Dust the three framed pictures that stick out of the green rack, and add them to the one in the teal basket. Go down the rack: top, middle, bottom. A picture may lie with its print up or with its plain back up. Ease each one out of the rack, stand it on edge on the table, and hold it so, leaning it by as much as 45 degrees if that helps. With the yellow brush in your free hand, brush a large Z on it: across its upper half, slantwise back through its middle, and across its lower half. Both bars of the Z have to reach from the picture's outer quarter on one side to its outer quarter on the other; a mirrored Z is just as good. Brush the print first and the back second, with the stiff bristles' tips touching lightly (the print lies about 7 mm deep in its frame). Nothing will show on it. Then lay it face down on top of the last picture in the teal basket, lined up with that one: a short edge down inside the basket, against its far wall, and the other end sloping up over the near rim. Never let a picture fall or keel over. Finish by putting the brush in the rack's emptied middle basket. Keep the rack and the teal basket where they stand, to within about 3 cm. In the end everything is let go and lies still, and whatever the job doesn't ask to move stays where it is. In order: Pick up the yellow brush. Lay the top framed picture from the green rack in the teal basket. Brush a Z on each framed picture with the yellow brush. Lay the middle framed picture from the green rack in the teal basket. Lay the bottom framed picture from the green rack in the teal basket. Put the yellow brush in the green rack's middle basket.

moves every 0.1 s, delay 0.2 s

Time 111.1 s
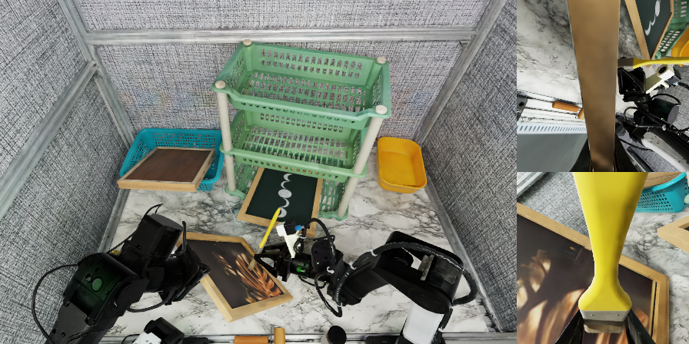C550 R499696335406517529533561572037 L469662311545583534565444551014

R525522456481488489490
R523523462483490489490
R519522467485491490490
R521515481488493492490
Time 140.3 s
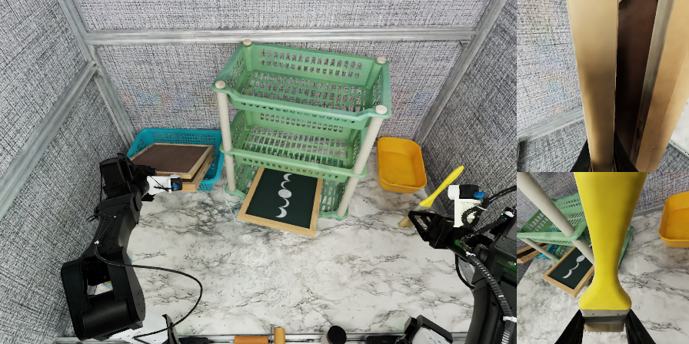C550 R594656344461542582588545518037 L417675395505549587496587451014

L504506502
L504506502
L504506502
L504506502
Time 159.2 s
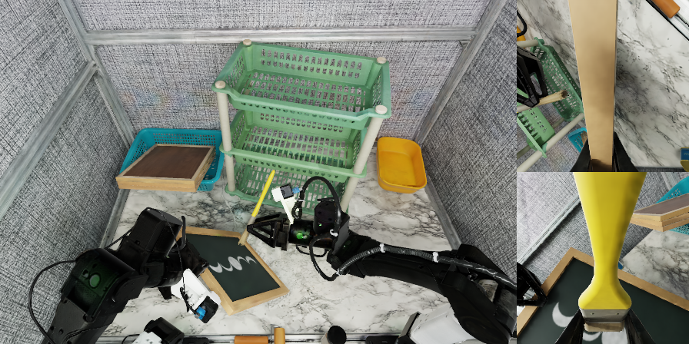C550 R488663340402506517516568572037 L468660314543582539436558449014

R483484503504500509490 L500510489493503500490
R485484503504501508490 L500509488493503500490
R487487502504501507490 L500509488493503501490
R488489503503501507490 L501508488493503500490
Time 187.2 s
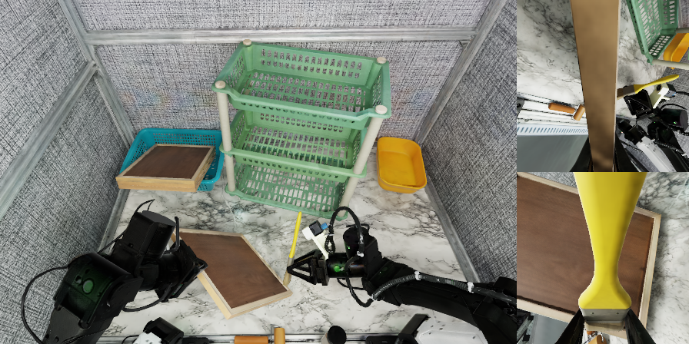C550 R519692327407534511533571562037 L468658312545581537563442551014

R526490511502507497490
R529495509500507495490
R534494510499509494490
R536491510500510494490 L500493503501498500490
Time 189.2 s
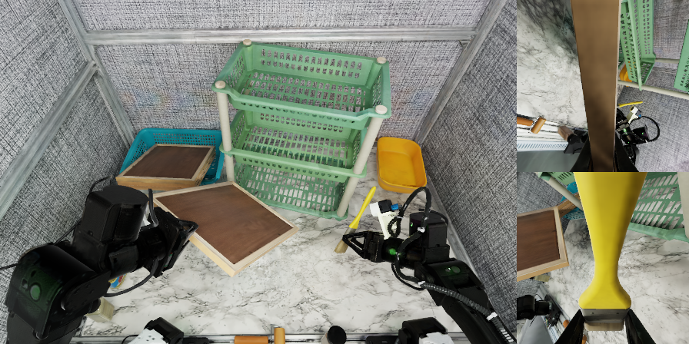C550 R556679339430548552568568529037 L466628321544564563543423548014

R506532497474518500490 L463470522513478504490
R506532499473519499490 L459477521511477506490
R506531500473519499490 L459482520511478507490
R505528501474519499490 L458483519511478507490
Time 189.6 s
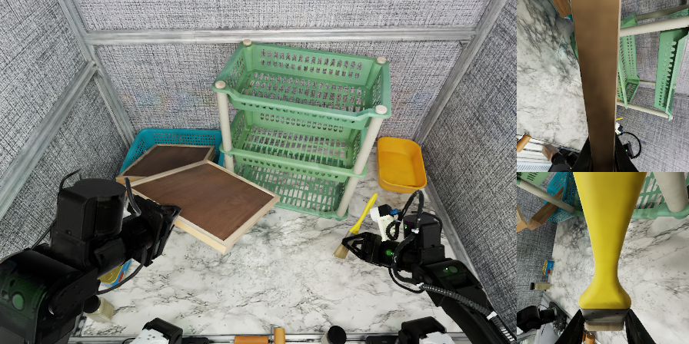C550 R557685338436558550569572505037 L457621325530558576534419548014

R505524501476519499490 L457483518512479508490
R504523501477519498490 L458480519516480507490
R503523501477520498490 L459479521518481507490
R502523500477520498490 L463480529521485504490
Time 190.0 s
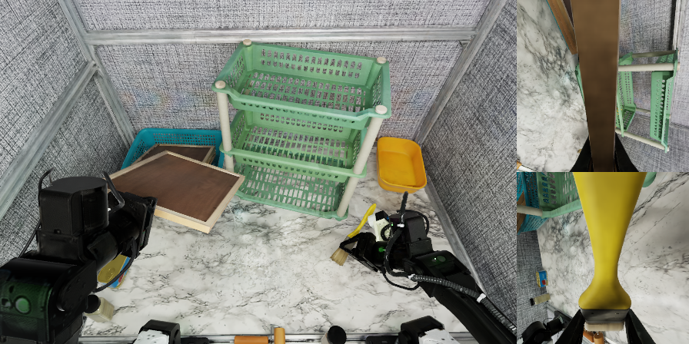C550 R557692338443570543568569477037 L444619330508555583527418551014

R503523499477519498490 L466477536524488502490
R503518499483515498490 L476476533522493502490
R503517499484514497490 L481479536521497502490
R502518497484514497490 L483482539520499500490
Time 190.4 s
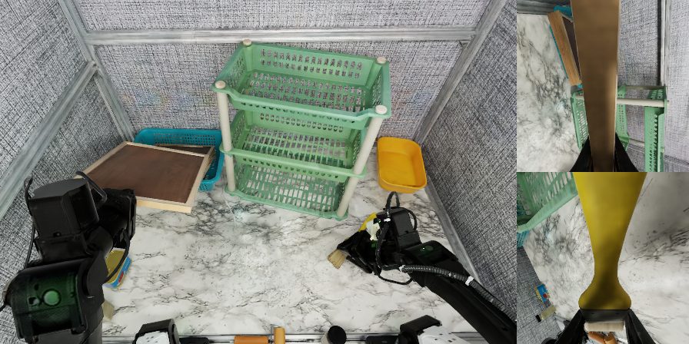C550 R557698339449578536563562454037 L433621336492546589518413546014

R502518498484514497490 L481488540518499499490
R502519497483514496490 L480493539515499498490
R502518496483514496490 L481494540515500498490
R501518496484513496490 L482494539514501498490
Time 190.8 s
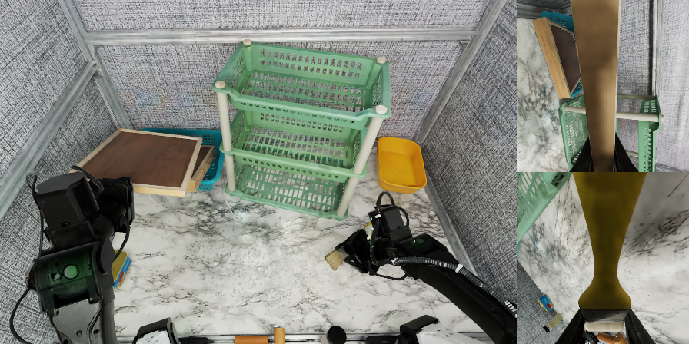C550 R556701339453583530558555439037 L428625347494540591514410541014

R501519495483514496490 L483497540512502497490
R502520494483514496490 L483498541511502497490
R502519494483514495490 L484499540511502497490
R502519494483514495490 L486501540510502498490
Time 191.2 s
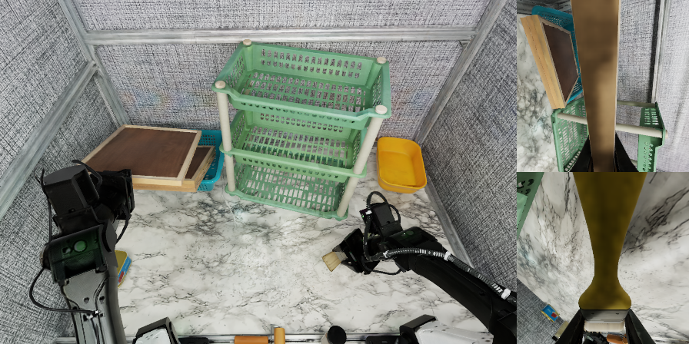C550 R555705339457587522550543425037 L423632360498538592508408538014

R501519493482514495490 L488502540509502498490
R501520492483513495490 L489501539509502499490
R501520491482514494490 L491503540508501499490
R501520490481514494490 L493505540507501499490
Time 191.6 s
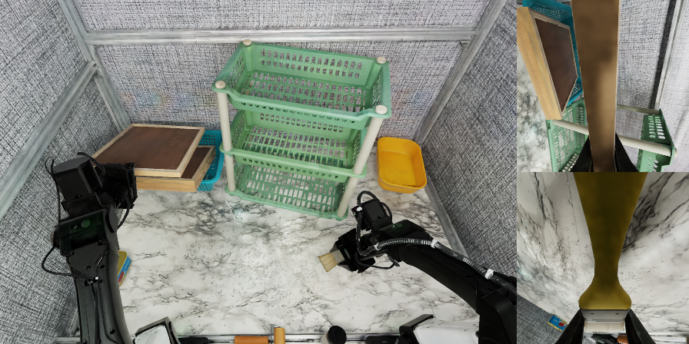C550 R553709339460590514541532415037 L420640371502539592504408539014

R502519491482513494490 L495504537506501500490
R502520490482514494490 L495509535504501501490
R502520488481514494490 L495513533503500501490
R502518488483512494490 L495511527503499502490
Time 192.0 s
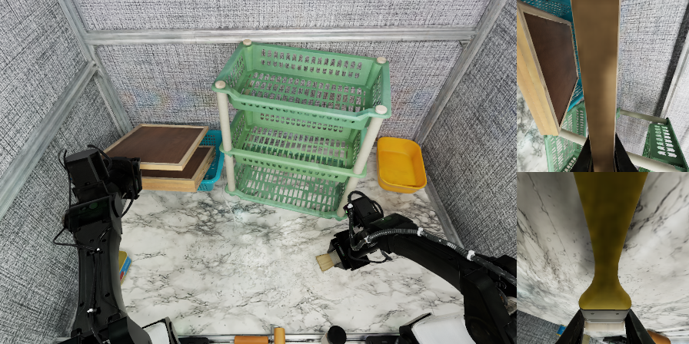C550 R552712340462592508533521408037 L420647380506541591503409541014

R502517488484511495490 L495513521502498502490
R502515487485509495490 L493511516501497503490
R501514486485508496490 L492510514501497503490
R502513486487507496490 L492506512502497503490
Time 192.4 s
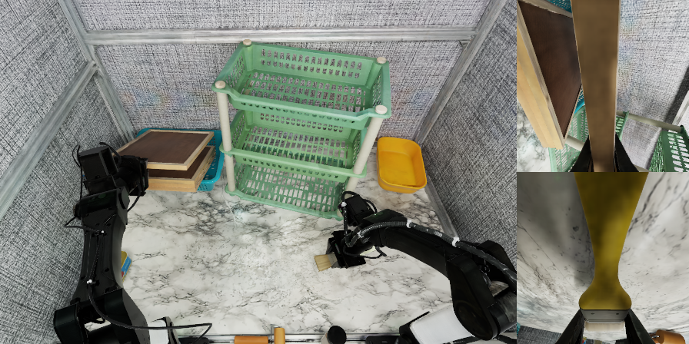C550 R551715340464593502523511403037 L420655386508546589502411546014

R503513485489505496490 L493505508503497503490
R504514485491503496490 L494503506503498504490
R504515485492502496490 L494502505503498504490
R504516485492501496490 L494501506503498504490
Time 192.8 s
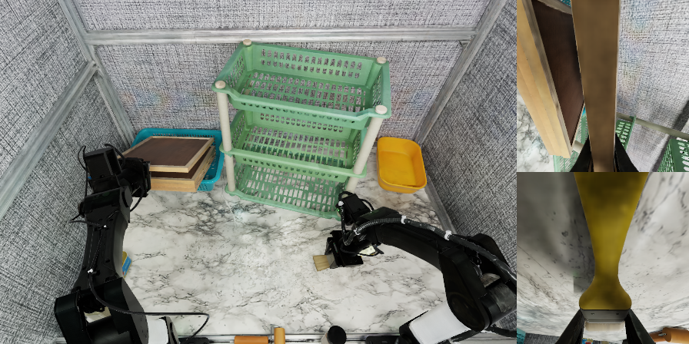C550 R551716340465594499519506402037 L420660387507549587502413549014

R504517485492501496490 L494502506503498504490
R505518485492501496490 L493503505502498504490
R505518484492501496490 L494500505503498503490
R505519483492501496490 L494497505503498503490
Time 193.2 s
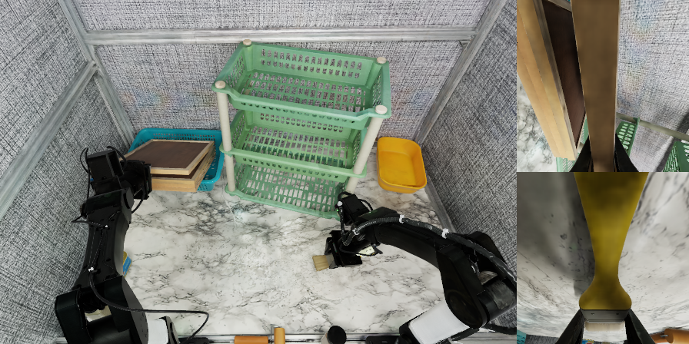C550 R551718341464593499519506402037 L420663387507551586502414551014

R506518482492501496490 L494495505504498503490
R506516482492501496490 L494495505504498503490
R506514483492501496490 L494495505504498503490
R506514483492501496490 L494494505504498503490
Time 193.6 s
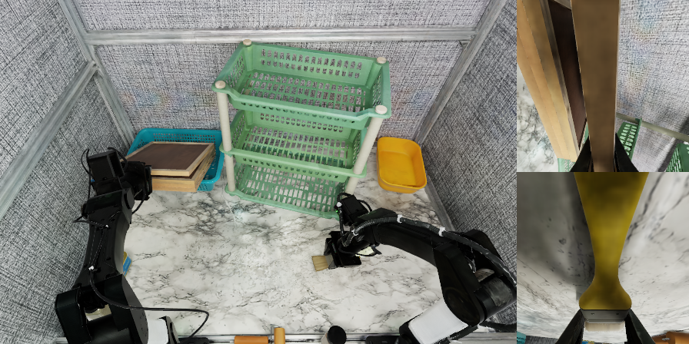C550 R550719341464593499518506402037 L420663387507551586502414551014

R506514483492501496490 L495495505504499503490
R506514482492501496490 L496495504503499503490
R505512484493501496490 L497497502
R504507489495500497490 L498499501
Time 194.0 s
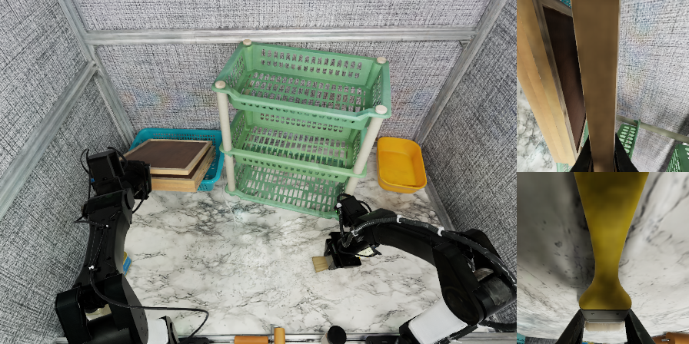C550 R551721339466594496518503402037 L418662389504548587503412548014

R503503494497500498490
R503501496
R502500498
R502500499
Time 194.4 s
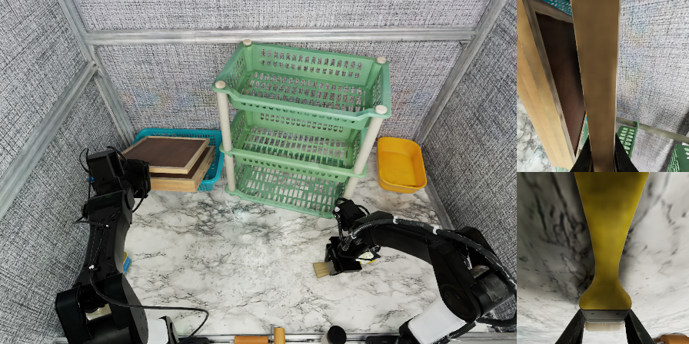C550 R551722337467594493518500402037 L418661389504548588504412548014

hold
hold
hold
hold
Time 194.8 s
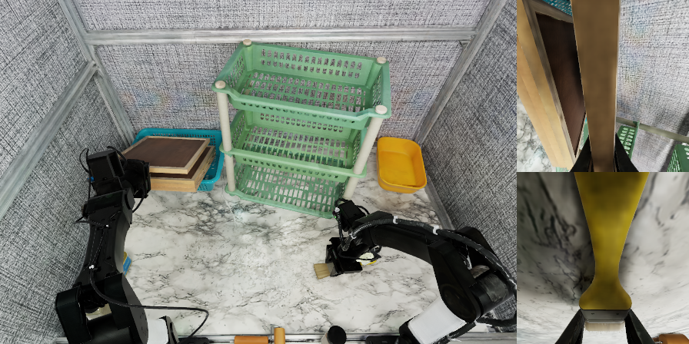C550 R552722336467594492518498402037 L418661389504548588504412548014

R500500501501500500520 L501511507499501499490
R500500501501500500520 L502521516
R512497503501500500519 L503530522498502498490
R523494505 L505534524498502498490
R536494506 L504521518
R542494506 L503510511
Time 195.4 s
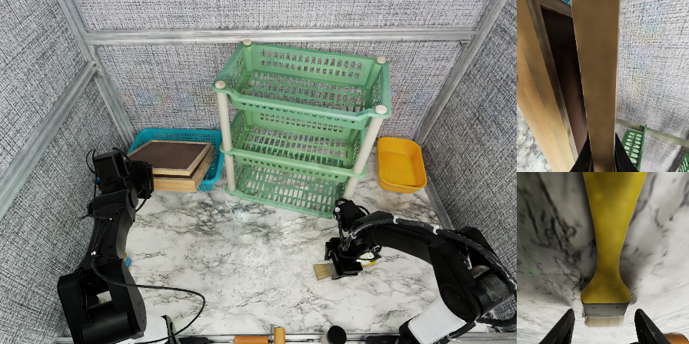C550 R554722337467594493517498401056 L418671394506551586504414551014

R535494504502497500500 L502505504
R534495503502495500500 L502502501
R534495503502495500500 L502501501
R530494504502495500500 L502501500
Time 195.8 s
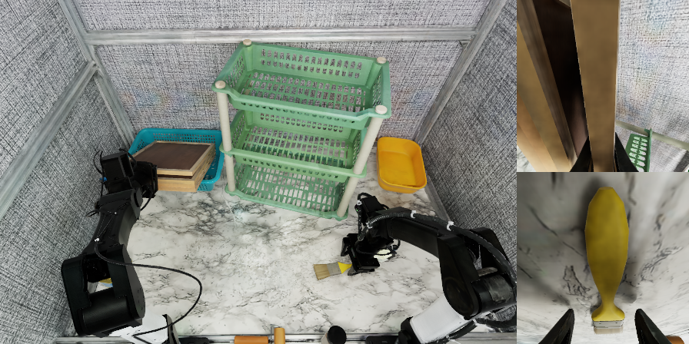C550 R567722339468594493514497401056 L419673397506550587504413550014

R527494505503496500500 L502501500
R522495506503495500500 L502501500
R520496506503496500500
R517496506502497500500
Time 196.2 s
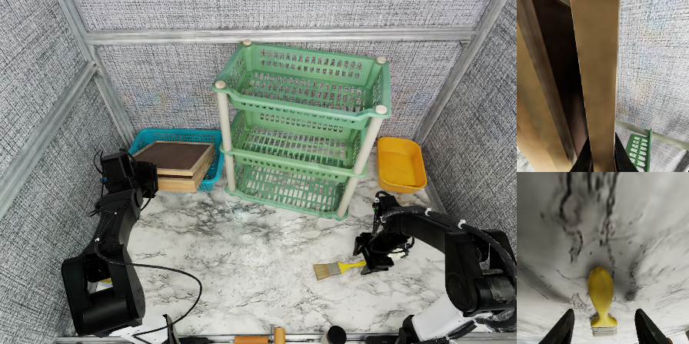C550 R577721340467594494515499401056 L419673397506550587504413549014

R513500505501497500500
R510503505501497500500
R509504504
R508504505
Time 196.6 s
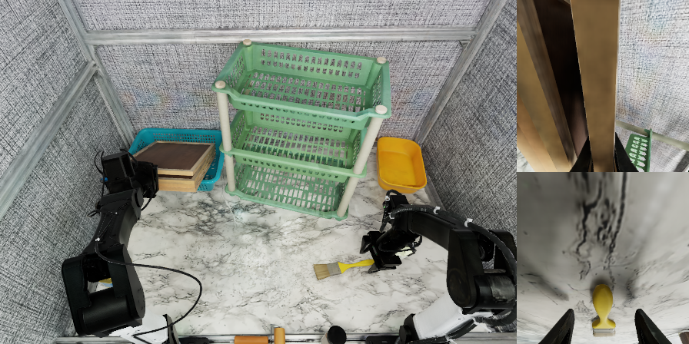C550 R580722341467594494516499401056 L419674397506550587504413550014

R506503505
R504505505
R503507506
R503506505
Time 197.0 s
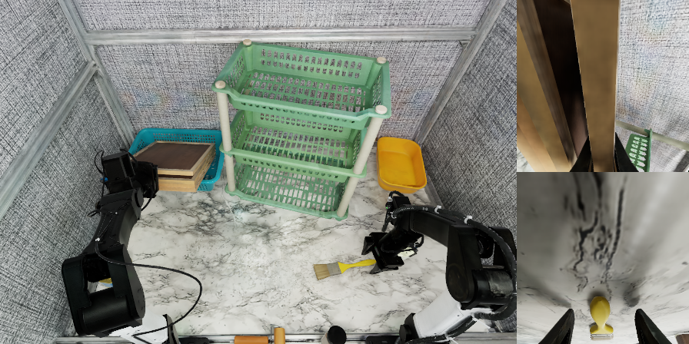C550 R582723340467594493517499402056 L419674397506550587504413550014

R503505504
R503503503
R502503502
R502503502
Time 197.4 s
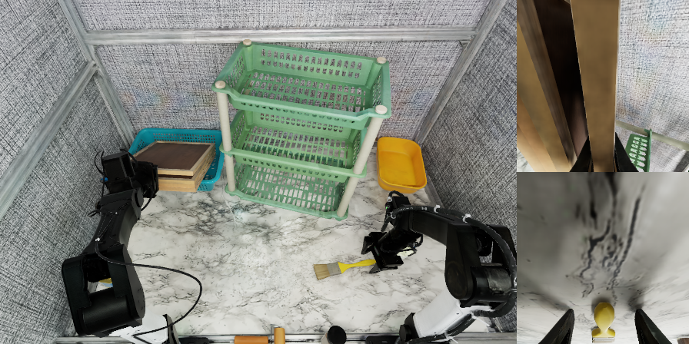C550 R582724341467594494518500402056 L419674397506550587504413550014

R502503501
R502502501
R502501501
R501501501
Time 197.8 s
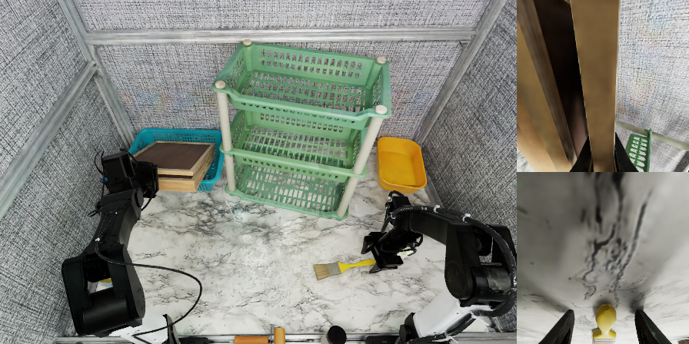C550 R582724342467594494518500402056 L419674397506550587504413550014

R501501500
hold
hold
R501501500500500499460 L500501500499500500514
R501501500500500499460 L500501500499500500513
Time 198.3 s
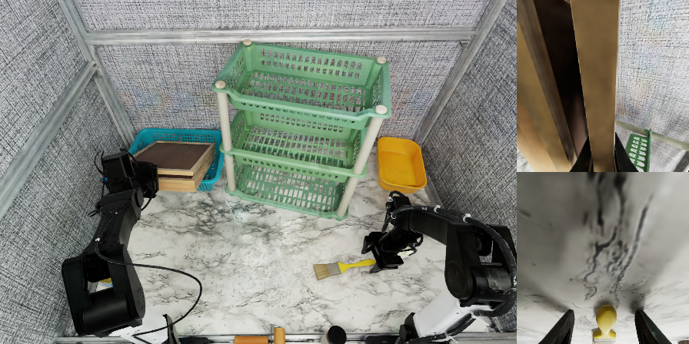C550 R582724342467594494518500402056 L419674397506550587504413550014

R500501500500500499462 L500501500499500500511
R500501501500500500482 L500504498
R500501501500500499483 L500505497
R500501501500500499483 L500505497
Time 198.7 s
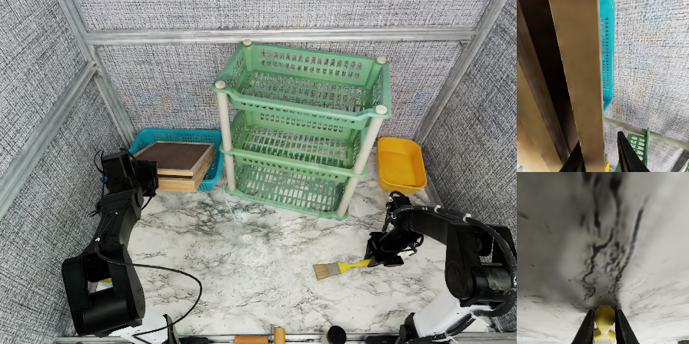C550 R582724342467594494518500402018 L419672398506548588504412548026

R500501501500500499483 L500505498
L499504494
L499501491
L498499487
L499497483
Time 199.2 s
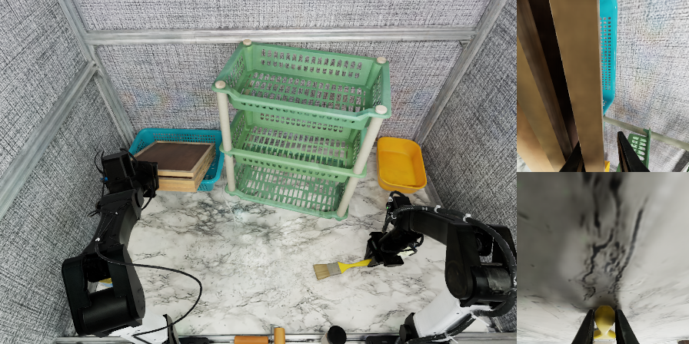C550 R582724342467594494518500402018 L419674397506550587503413550026

R501499501 L499493477
R501497501 L497492473
R501490501 L496488468
R501483501 L495485465
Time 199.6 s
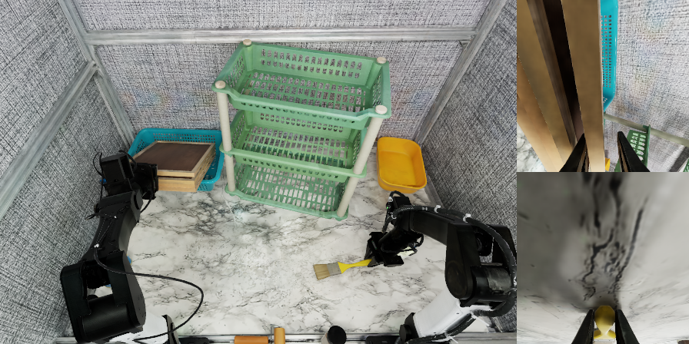C550 R582724342467594494518500402018 L420671393507549587504413549026

R501479501 L496490467
R500476501 L498503471495500499500
R498475500 L500515477492500498500
R497476499 L500520480491500498500
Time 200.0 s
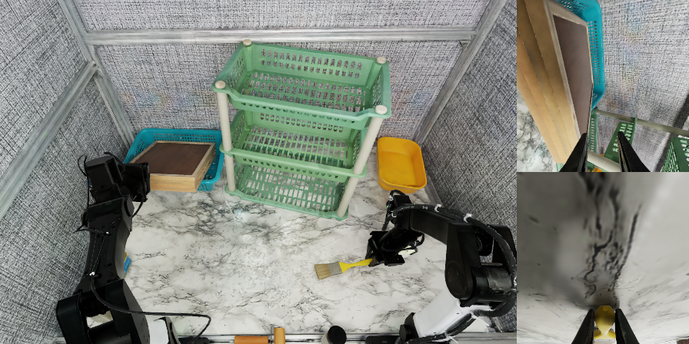C550 R584722342470595493518499402018 L418660385506543590505410543026

R496477499501500503490 L499519482492500498500
R496481499501500503490 L498517482493500498500
R495483500501500503490 L498515482493500499500
R495484501502500503490 L499515482493500499500
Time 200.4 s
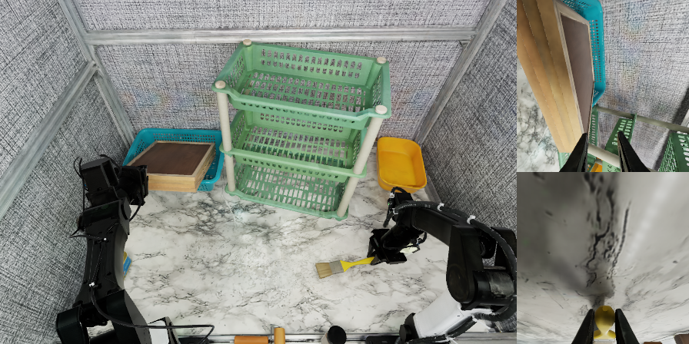C550 R584720342470595493518498402018 L418660382506545589505410544026

R495484501502500503490 L499516484494500499500
R495484502502500503490 L499516487494499498500
R495484502502500503490 L499518490494499498500
R496487502502500503490 L499519491493499498500
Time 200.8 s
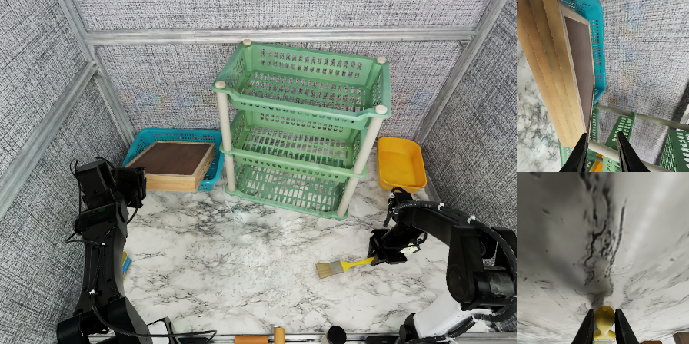C550 R584719341470595493518498402018 L418659380507545589506411544026

R496492500 L499519491494499498500
R496497498 L499518492494499498500
R497499499 L499515493495499499500
R498499500 L499508495497500500500
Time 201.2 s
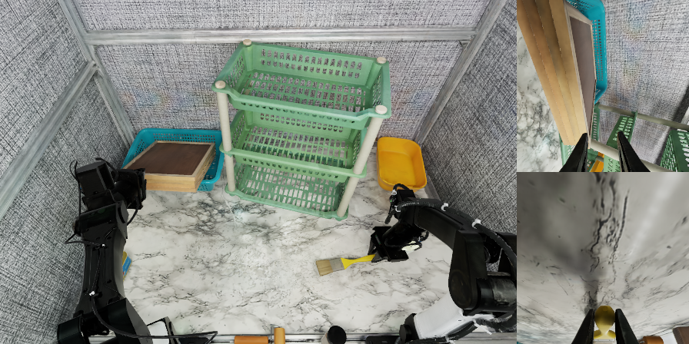C550 R583716342469595494518500402018 L418661379507547588504412547026

L499504497
L499501499
hold
hold
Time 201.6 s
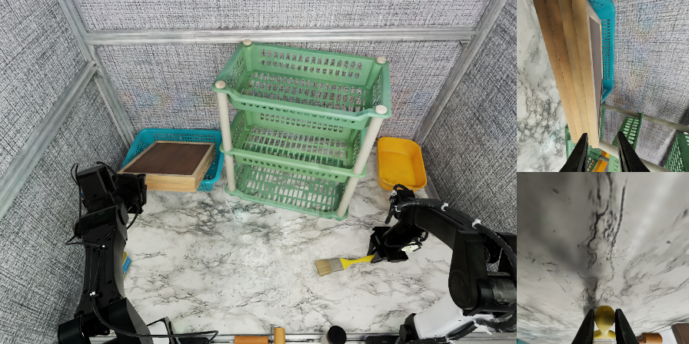C550 R583716342467594494518500402018 L418663378507549587504413549026

hold
R495488505505501499490
R490477509510502498490
R485465514515504497490
R482459516517506496490
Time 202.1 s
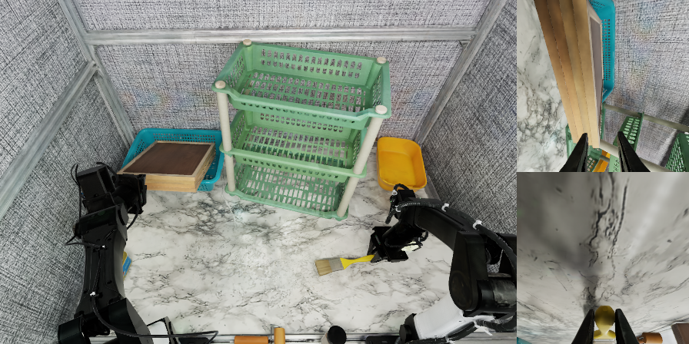C550 R582713342468595498518504402018 L418663378507550587504413549026

R481457516517508496490
R482456517518509495490
R482453519520510495490
R481450522522512495490
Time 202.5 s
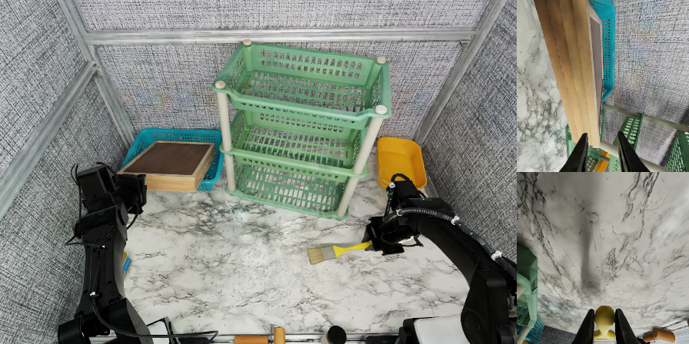C550 R574699346469593517517524404018 L418663378507550587504413549026

R481447524524513495490
R481444527526514495490
R481443529528515496490
R482441531529516497490
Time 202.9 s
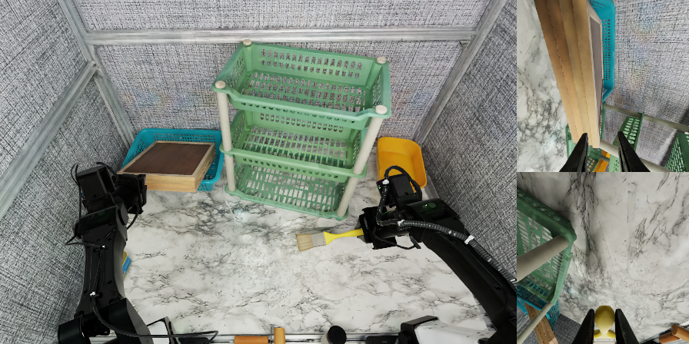C550 R563681349474588541515545412018 L418663378507550587504413549026

R482440532530517498490
R482437534532517499490
R482436536533518499490
R482436538533519500490
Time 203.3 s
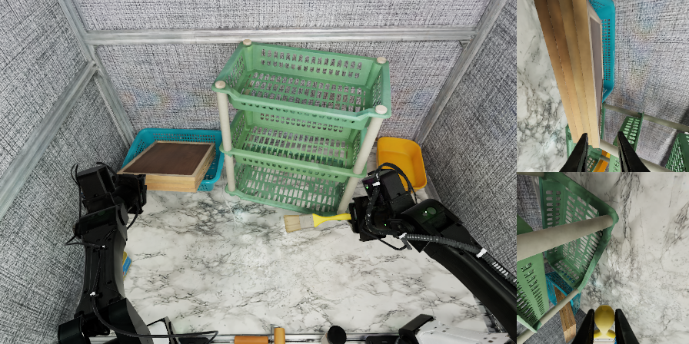C550 R556667353479578559511562423018 L418663378507549587504413549026

R481438541532521500490
R480441543532522500490
R479446547531524499490
R479449550530525499490
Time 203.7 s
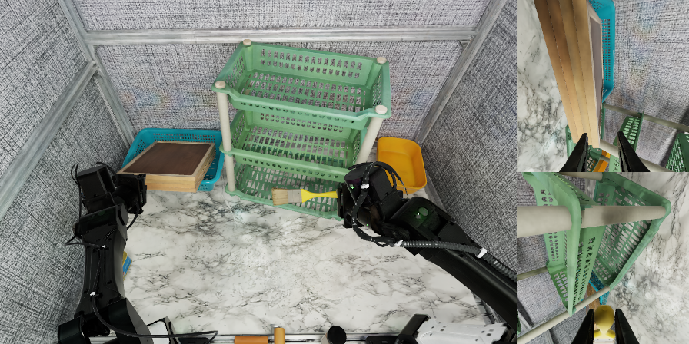C550 R547651360487560579507580441018 L418663378507549587504413549026

R482460552526526498490
R484471551522525497490
R488479545519523498490
R490490542513520496490
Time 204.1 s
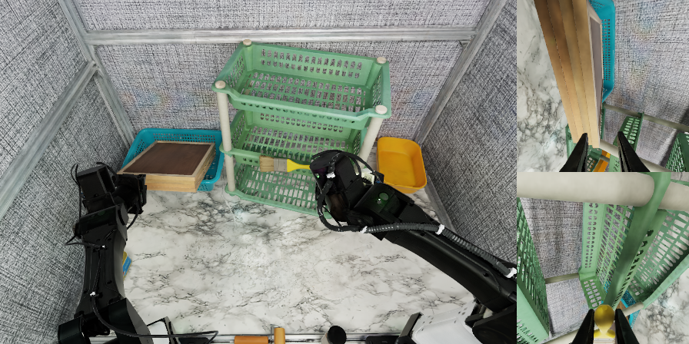C550 R538642374505543590504590457018 L418663378507549587504413549026

R491498540509517495490
R492502539506515495490
R496510533501511493490
R502513528498509492490
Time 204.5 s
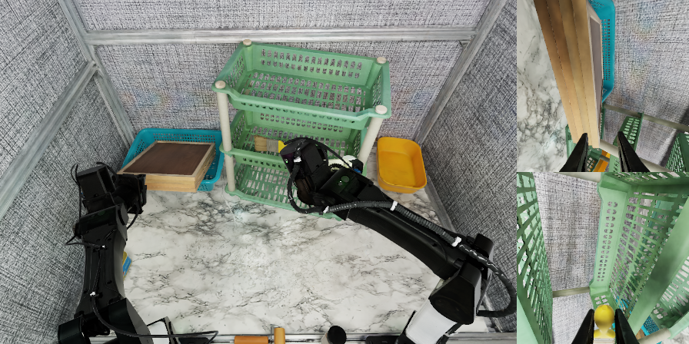C550 R532642386518536591504593463018 L418663378507549587504413549026

R505513523496508493490
R505509517497506494490
R505510514495504494490
R505512512494503494490
